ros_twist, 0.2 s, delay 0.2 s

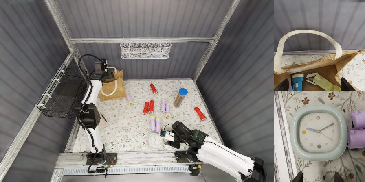R 93 -145 73, 13 51 -85, 97 -24 0, 38. L 586 291 274, 84 -3 -55, -3 -100 0, 70. Camera -120 57 903, 62 -1 -78, -2 -100 -1

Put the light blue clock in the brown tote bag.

right_twist: {linear: {x: 0.000, y: 0.000, z: 0.000}, angular: {x: 0.00, y: 0.00, z: 0.00}}
right_gripper: {position: 0.038}
left_twist: {linear: {x: -0.070, y: -0.024, z: 0.071}, angular: {x: -0.05, y: 0.04, z: -0.04}}
left_gripper: {position: 0.070}
